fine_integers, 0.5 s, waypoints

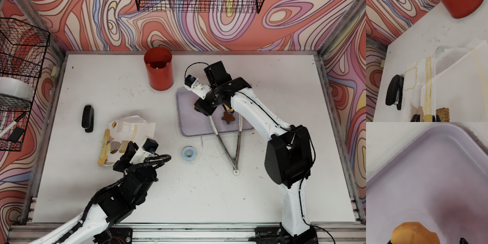R 467 -33 61, 25 37 -89, 82 -57 -1, 53. L 278 199 144, 92 18 -36, -10 -76 -64, 12. Camera 34 34 906, 39 0 -92, 0 -100 0
46729,-3266,6081,-25308,-13297,-5934,5280,27757,19940,14387,-21441,6164,-13687,1214

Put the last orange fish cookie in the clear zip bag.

46720,-3257,6156,-25380,-13175,-5935,4888,27772,19976,14443,-21391,6255,-13658,0
